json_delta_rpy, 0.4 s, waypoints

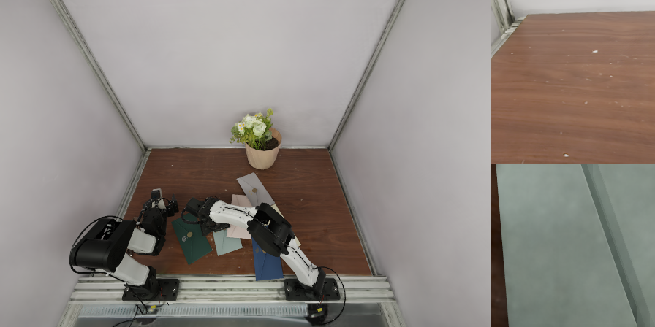R 243 77 16, 17 -1 -99, 31 -95 6, 74. L 350 327 95, 95 22 -23, 21 -97 -9, 91. Camera -107 -60 903, 63 0 -77, 0 -100 -1

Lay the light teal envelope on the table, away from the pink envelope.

{"right": {"position": {"x": 0.6, "y": -0.3, "z": -3.4}, "rotation": {"roll": -0.2, "pitch": 0.1, "yaw": -0.7}, "grip": 0.52}, "left": {"position": {"x": 0.0, "y": 0.0, "z": 0.1}}}
